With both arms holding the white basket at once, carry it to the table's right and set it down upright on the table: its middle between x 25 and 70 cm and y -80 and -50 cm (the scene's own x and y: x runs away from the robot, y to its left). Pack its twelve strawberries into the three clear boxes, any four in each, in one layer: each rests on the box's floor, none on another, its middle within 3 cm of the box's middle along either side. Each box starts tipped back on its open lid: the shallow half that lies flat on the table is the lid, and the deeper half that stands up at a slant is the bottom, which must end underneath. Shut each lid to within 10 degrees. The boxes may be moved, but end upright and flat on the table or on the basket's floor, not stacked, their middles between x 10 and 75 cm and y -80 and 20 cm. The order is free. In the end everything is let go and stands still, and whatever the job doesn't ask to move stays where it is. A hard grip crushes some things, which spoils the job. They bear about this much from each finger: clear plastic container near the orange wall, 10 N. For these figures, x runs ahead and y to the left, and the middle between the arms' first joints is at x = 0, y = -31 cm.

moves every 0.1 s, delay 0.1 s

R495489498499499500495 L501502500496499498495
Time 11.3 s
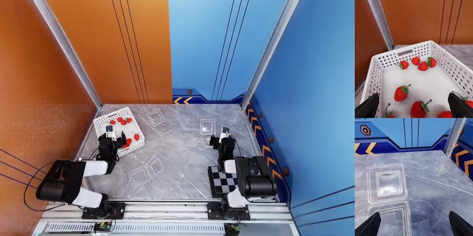C550 R566699381514535592599499485094 L402691381477524594597513520094

R489478495498498499495 L502503499492499497495
R475476491496493497494 L504503499488498495494
R465479488494489495495 L505498500486497493494
R470493488491491494500 L505500500487497493494
R471503485488491492500 L504506497484496493494
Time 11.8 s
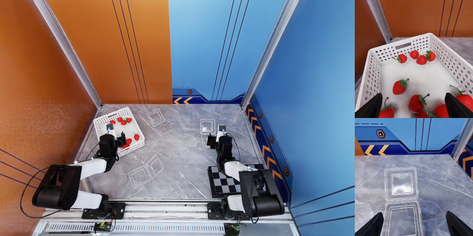C550 R555692378504538592600497497085 L404692382478537590598510519083

R470504483487491491500 L503512494482495493494
R469500484489490492500 L503509494483495493494
R467497484490490492500 L503505494483495493494
R467498483490490491500 L503505493482495493494
R469498484491491492500 L504504493483496493494
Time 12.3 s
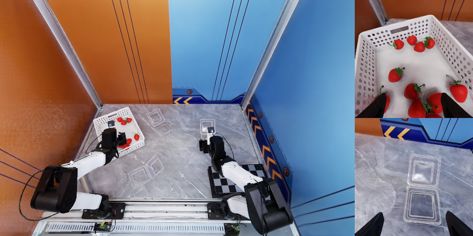C550 R541694371493552585598489514085 L405695380478557579597507522072

R469497483491491491500 L505507492482496493494
R469496483491491491500 L506513491480497492494
R470495484492491492500 L507514491481497493494
R470496484491491492500 L507513491481497492494
R469498483490491492500 L507511490480497492494
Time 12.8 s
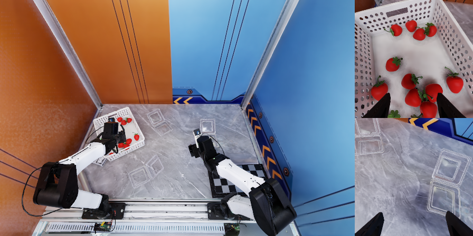C550 R526694364484562577593484532085 L407697379481573566597504524061

R470500483491491492500 L507509492481497492494
R469501482490491492500 L507509491481497492495
R469502482490491491500 L507510489480496492500
R470500484490492492500 L505510488481496493500
R469499483491491492500 L504509488481496493500
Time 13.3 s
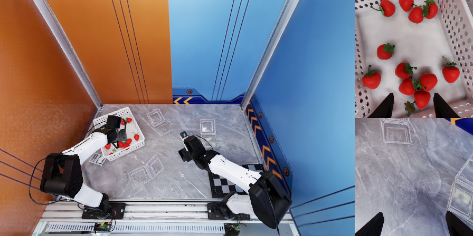C550 R510694357478573565584481550085 L410700378486587548597501526054

R469499482490491492500 L504509487480496493500
R471500482490491492500 L504508489481496493500
R469500481490491492500 L504507488480496493500
R467501479489490492500 L504508486479495492500
R468501480489490493500 L504507486480495493500
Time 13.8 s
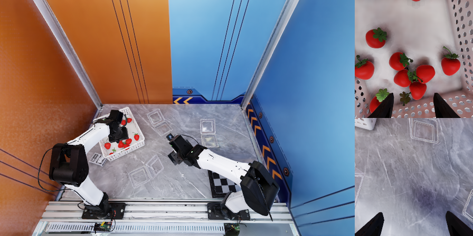C550 R496694351477581553574479564085 L412702377493595529596499529054

R467501479489489493500 L504507485479495493500
R467501478488489493500 L505507484478496493500
R469501478489489493500 L504506485480496493500
R468501477489488492500 L504505484480496493500
R468502476488487491500 L504505482479496493500
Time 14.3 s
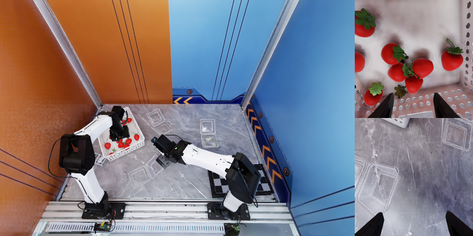C550 R481694345475588540563483576085 L414704377500600509595497532054

R470502477489487491500 L504504484481496494500
R470502476488487491500 L502503484485497496500
R471503474488486490500 L501500484489497498500
R472502476489487491500 L499498487492498499500
R472503474488486490500 L499498491494498499500
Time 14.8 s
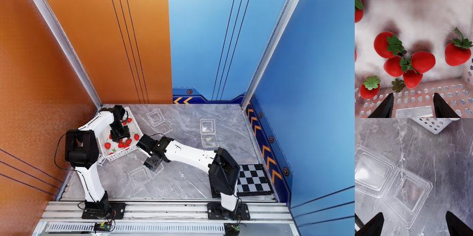C550 R464693338477594526549488587085 L415705374504600497594497534054

R472503473487485489500 L498499493495498499500
R475503475488486489500 L498500494496498500500
R476510473489487489500 L499500495497499500500
R481516473489488489500 L500500497
R483518475490489490500
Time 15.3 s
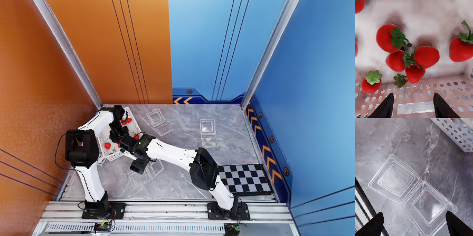C550 R449694332480597512534495594085 L415705373504600493593498536054

R490522480492492492500
R497521484494495493500
R500519488496497495500
R498517490497498496500
R497515491498498497500
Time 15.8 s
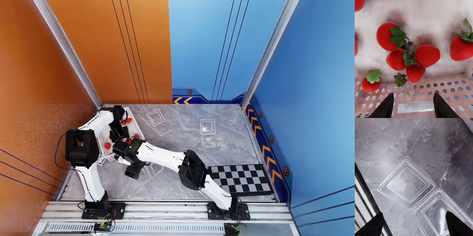C550 R445700328485599506529499596085 L415705372505600492593499536054

R496516492498499497500
R496515493
R496515494
R495514495
R496511495
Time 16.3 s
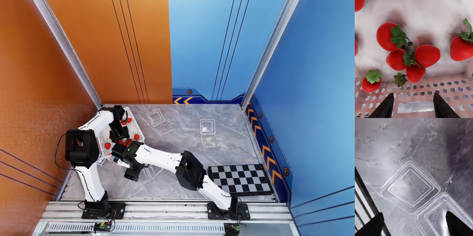C550 R444704326486599505527499596085 L415705372505600492593499536054

R497509495
R498506495
R499505496
R500505496
R500505496
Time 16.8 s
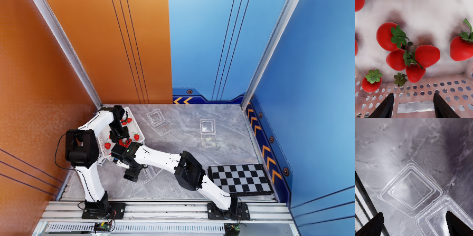C550 R443705326486599505528499596085 L415705372505600492593499536054

R500505496
R500503497
hold
R501498499
R501498500
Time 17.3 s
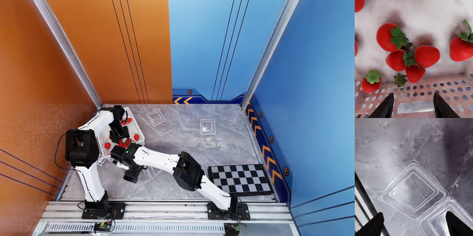C550 R443707325487599504527500596085 L415705373505600493593498536054

hold
hold
hold
hold
hold
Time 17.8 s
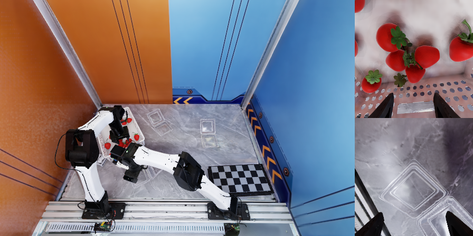C550 R443706325488599504527500596085 L415705373505600493593498536054

hold
R500515500
R499528501
R499537501
R497536501
R494531502
R493527503501500503500
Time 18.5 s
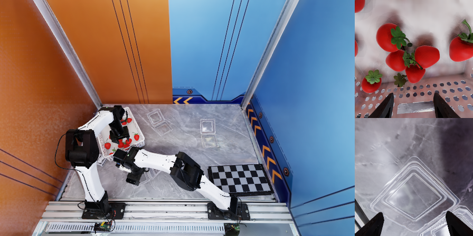C550 R444717325490599503527500596085 L415705373505600493593498536054

R494518502501500503500
R495511502
R497505501
R498504501
R499504500
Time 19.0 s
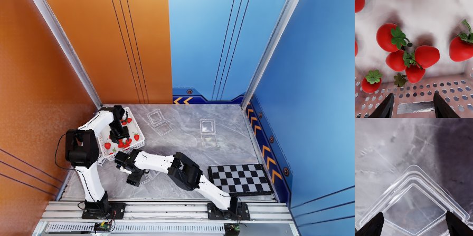C550 R443721325488599503527500596085 L415705373505600493593498536054

R500504500
R506504499500505500508
R511503499500509500508
R518499498500515501505
R524496498500520501500
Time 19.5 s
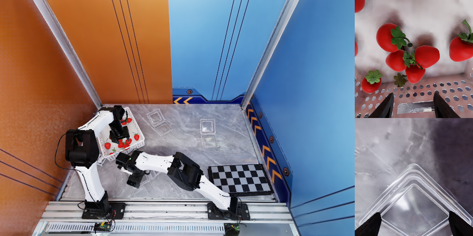C550 R444723325486599505533500595092 L415705373505600493593498536054

R531497498499523499500
R532498499499525498500
R533498499499526498500
R534498498500526498500
R535499499500526498500
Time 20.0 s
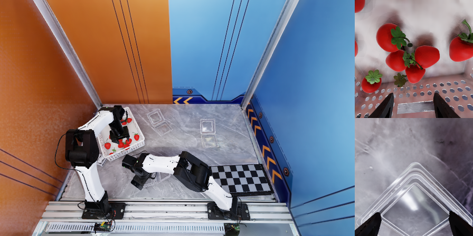C550 R453723323487599508556501583093 L415705373505600493593498536054

R535499500499527498500
R531499501499524498500
R527499501499521498500
R521499502500515497500
R516499502500509497500
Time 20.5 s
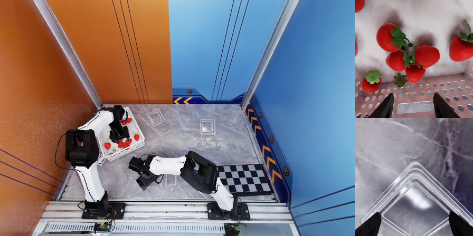C550 R461723322488599510575502567093 L415705373505600493593498536054

R513499502500506497500
R513499502500504497500
R513488502500503497500
R513478502500503497500
R512466502500502497500
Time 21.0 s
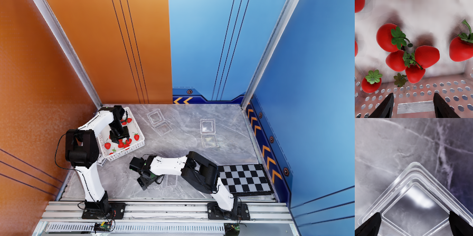C550 R463723321491599509577501564093 L415705373505600493593498536054

R506454503
R499456505502501503500
R497464506502501504500
R499476505502501503500
R499483505
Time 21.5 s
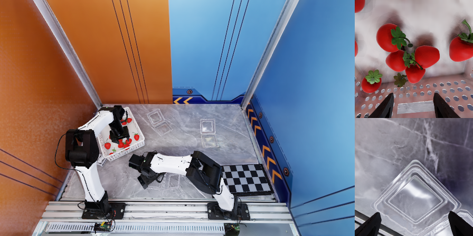C550 R466715321494599508578500563093 L415705373505600493593498536054

R497483505502500503500
R496483506502500503500
R495484506502500504500
R496487505502500503500
R498492502
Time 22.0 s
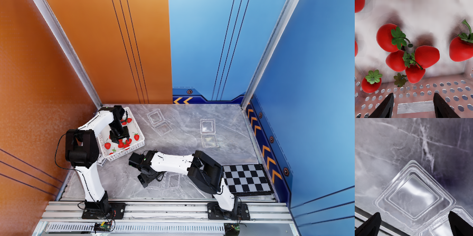C550 R465712322492599509578501562093 L415705373505600493593498536054

R499498501
hold
R500502500
hold
R500502500
hold
R500502500
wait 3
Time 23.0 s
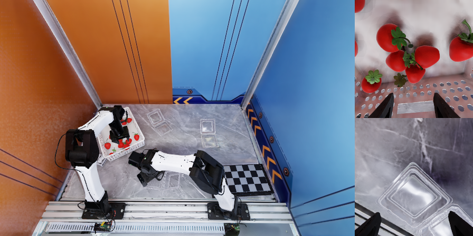C550 R465711322491599510578500562093 L415705373505600493593498536054

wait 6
R500488500 L494500507502504500500
R501474500 L488500514505508500500
R506461501500501501495 L480500523508512500500
R513457501499502501495 L474500530511515500500
R518460500499503501494 L477500529510516500500
R529468505498508504494 L476499530511518501500
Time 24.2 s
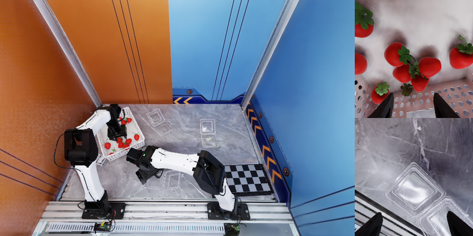C550 R466700323491599510579501562087 L409705379505600500597495525054

R538478508497513506494 L476499532512520501500
R538488507496514506494 L478499529511518501500
R537494507496515508494 L477499531512518501500
R534498507496516510494 L477499532512519501500
R532499507496515510494 L479498531511518500500
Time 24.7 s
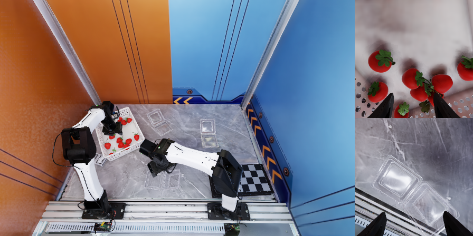C550 R482696326489599510587505549076 L400706388505599510600494505054

R532496510496516512494 L478498532512519500500
R531496511497516513494 L478497533513520500500
R530497508497515512494 L480498531512519500500
R530497508497515512494 L479497533513519500500
R530497509497515512494 L479497533513520499500
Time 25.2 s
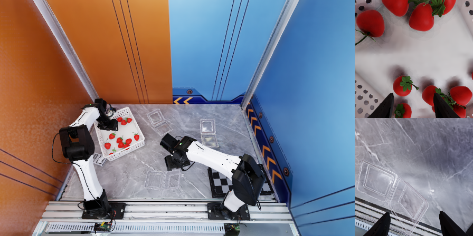C550 R498695331482598511595514529065 L390706398508598520599495484054

R529499508497514511494 L481497531512519499500
R531498508497514512494 L480497532513519499500
R531498508497514512494 L480497532513520500500
R530499508497513512494 L482496531513519499500
R530499508498512511494 L481496530512518499500
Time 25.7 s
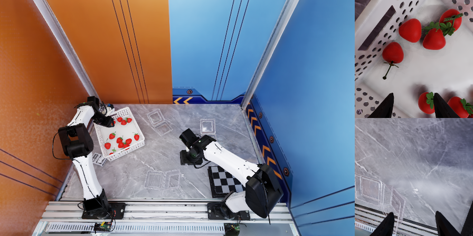C550 R514695336475596513597524506055 L381706409514595529593498464054

R531499507498511512494 L482496529512518499500
R529499506498510511494 L485497525511517499500
R530499507498510511494 L493499514507513499500
R530499506498510512494 L500499505504509498500
R529500505498510511494 L503499502502506498500
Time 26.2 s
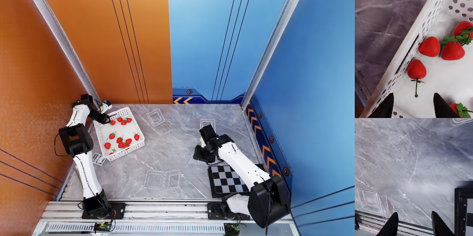C550 R529695341469594516593534486044 L375706417518591537586503450054

R530500504498510511494 L503498502502504498500
R526499503498508511494 L502498503502502498500
R525500502498508510494 L502499503502502498500
R515501499498504509494 L501499503
R510502498497503508494 L500499502
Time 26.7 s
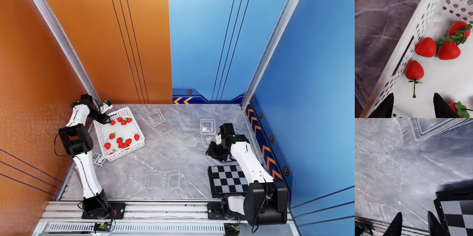C550 R543694345464591521586541469033 L376705417520591537585502447054

R508503498497502508494
R508502499498503508494
R506500500499502507494
R503499500499502507494
R502499500499501506494
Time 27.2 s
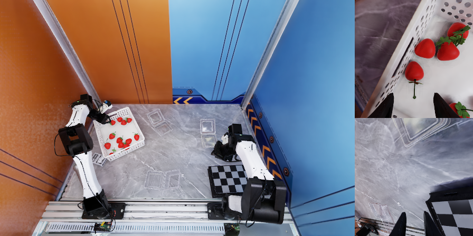C550 R548695345461590521582544463023 L376705417521590537585502447054

R502498501500502506494
R503497503500502506494
R502497503501502506494
R500497502501500505494
R497496502501499505495
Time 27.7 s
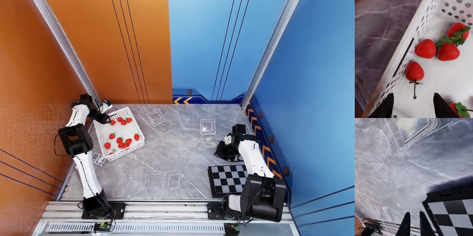C550 R551696346460589521580545460012 L376705417521590538585502447054

R495496501501499505495
R495496501501499504495
R495496501501500504495
R495496501501500504500
R496497501501500504500
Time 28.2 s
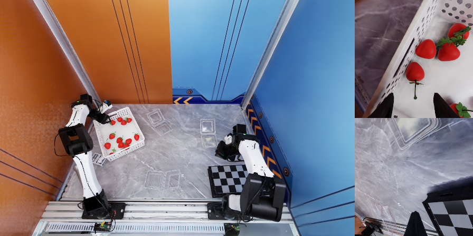C550 R551695346459589521579546460000 L376705417521590538585503447054

R497497501
R499498501501500501507
hold
hold
hold
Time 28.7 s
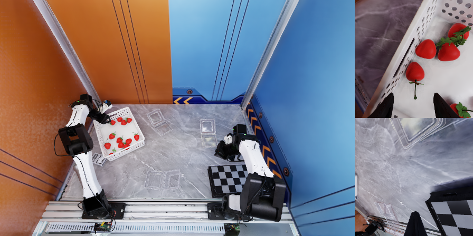C550 R550695346457587521578548460000 L376705417521590538585503447054

L500501500499495499500
L501502501498491499500
L502502501498483498500
L502500502498478498500
L502496502498474498500
L502484507501472499500
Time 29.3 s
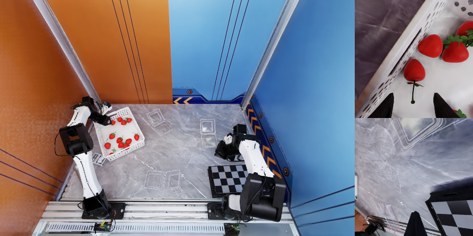C550 R550695346457587522578548460000 L376712415519592534593495463054

L502477509502471500500
L500475508503470500500
L499476507502470500500
L499478506502469500500
L499479506502469500500
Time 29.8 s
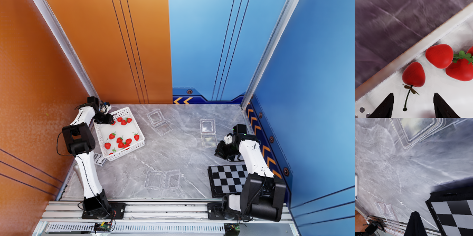C550 R550695346457587522578549461000 L378712417509593535600492495054

L499479505502469500500
L499480504501469500500
L498480504501469500500
L497489507501475501500
L497499511501480501500
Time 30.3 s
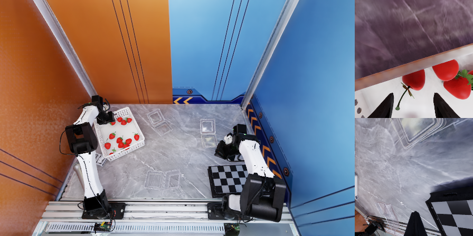C550 R550695346457587522578549461000 L379711419499594535595490528054

L496511511500487502500
L496522509499491502500
L496524509499495502500
L496519511501497503500
L497509510502498503500
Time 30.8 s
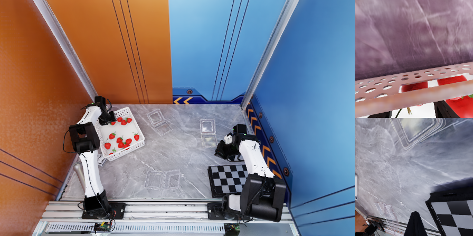C550 R550695346457588522578548461000 L379718421497594533592490538054

L497501509503498503500
L497495508503498503500
L497495507502498503500
L498496505501498503495
L498496505501499503495
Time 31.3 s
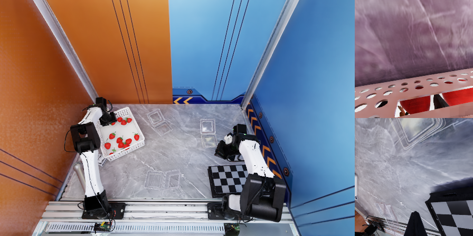C550 R550695346457588522578548461000 L378719423496594534592489538052

L499497503501499503494
L500499502500499502494
L500501501500500501494
L499500501500500501494
L499500500500500500494
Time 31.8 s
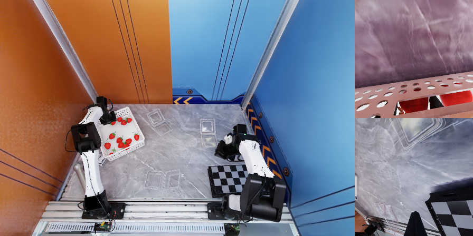C550 R550695346457588522578548461000 L378719423494593535592491539041

L499500500500500500494
L500500500500500500494
L500500500500500500494
L500500500500500500494
L500500500500500500494
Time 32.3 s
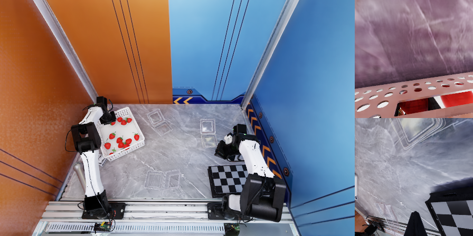C550 R550695346457588522578548461000 L378719423494593535592492539035

L499500500500500500495
L500500500500500500495
L500500500500500500507
hold
L501485494
L502471488
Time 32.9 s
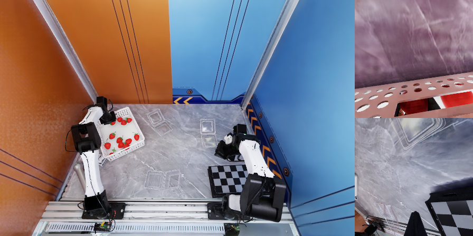C550 R550695346457588522578548461000 L378719423494593535592492539034

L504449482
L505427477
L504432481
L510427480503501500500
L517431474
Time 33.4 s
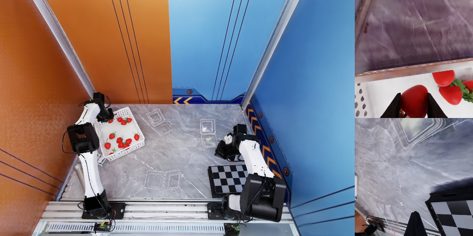C550 R550695346457588522578548461000 L379704419493593535592492539032

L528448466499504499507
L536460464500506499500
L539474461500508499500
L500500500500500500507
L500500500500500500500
